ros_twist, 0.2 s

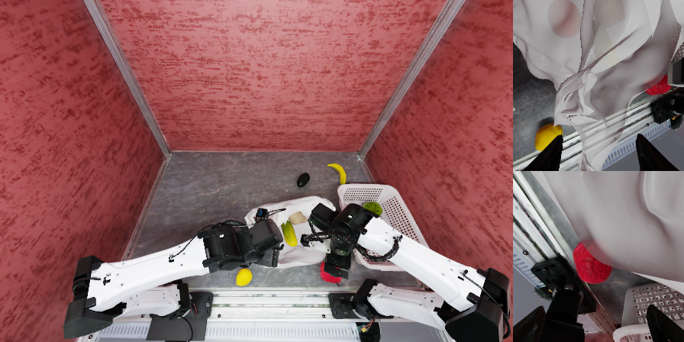R 118 -209 133, -11 -15 -98, 94 -35 -5, 90. L 129 21 191, 27 -40 -87, -28 -90 33, 65. Camera -51 57 799, 63 0 -77, 0 -100 1

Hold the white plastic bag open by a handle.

right_twist: {linear: {x: 0.000, y: 0.000, z: 0.000}, angular: {x: 0.00, y: 0.00, z: 0.00}}
right_gripper: {position: 0.091}
left_twist: {linear: {x: 0.010, y: -0.013, z: -0.032}, angular: {x: 0.00, y: 0.00, z: 0.00}}
left_gripper: {position: 0.066}
